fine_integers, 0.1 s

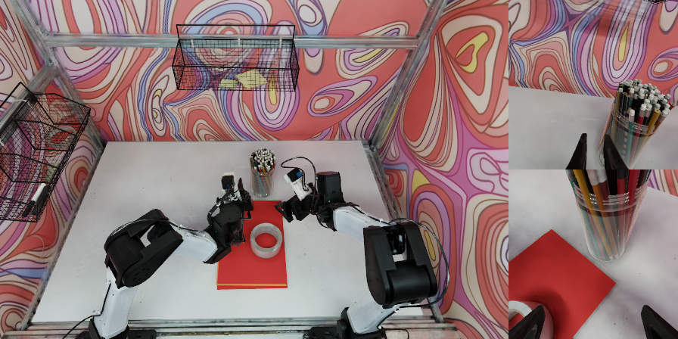R 390 -169 106, 56 57 -60, 66 -75 -9, 91. L 418 -7 166, 100 -5 0, -5 -98 17, 15. Camera -131 -46 894, 63 -2 -77, -2 -100 1
38982,-16947,10574,-23661,-8323,-11226,9129,41782,-744,16594,21122,1256,21033,1496

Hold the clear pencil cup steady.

42480,-17598,12022,-20425,-8986,-13480,9239,41424,-4845,16625,21191,1185,20973,1494
